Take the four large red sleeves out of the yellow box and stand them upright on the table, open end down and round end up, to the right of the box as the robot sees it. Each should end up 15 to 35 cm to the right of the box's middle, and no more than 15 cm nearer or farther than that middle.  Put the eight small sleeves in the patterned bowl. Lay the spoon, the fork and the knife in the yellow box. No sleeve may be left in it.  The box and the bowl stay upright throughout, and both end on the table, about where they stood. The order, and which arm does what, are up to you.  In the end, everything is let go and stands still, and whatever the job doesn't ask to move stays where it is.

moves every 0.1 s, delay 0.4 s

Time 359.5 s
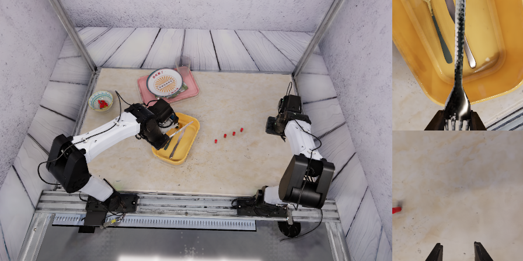C561 R587707371509590542598500479029 L468706352509599510574501433023

L500497503503500499490
L500498502
hold
hold
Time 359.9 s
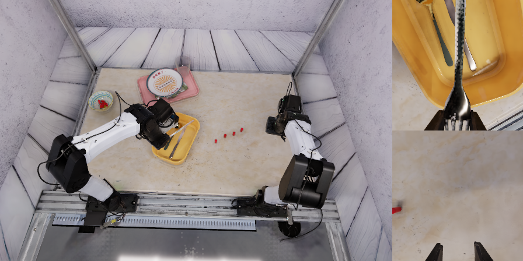C561 R587707371509590542598500479029 L468706352510599512574501433023

hold
hold
hold
L500508499499500501507
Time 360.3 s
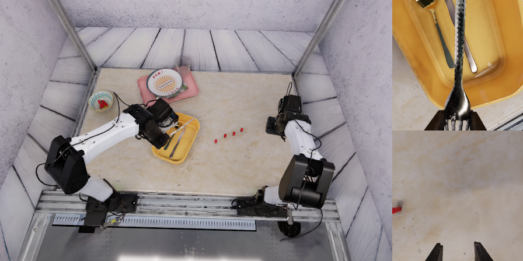C561 R587707371509590542598500479029 L469705353511598514574502433023

L500516499497500503500
L501524500490500509500
L502529503483500515500
L505531505483500515500
L506527505487500512500
L501523499490500508500
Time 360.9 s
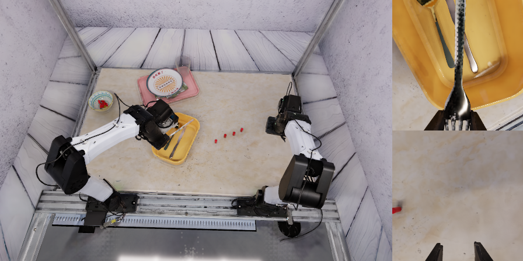C561 R587707371509590542598500479029 L468706353510598514574502433023

L498523497492500507500
L496525495492499507500
L495528494492499507500
L495530494491499508500
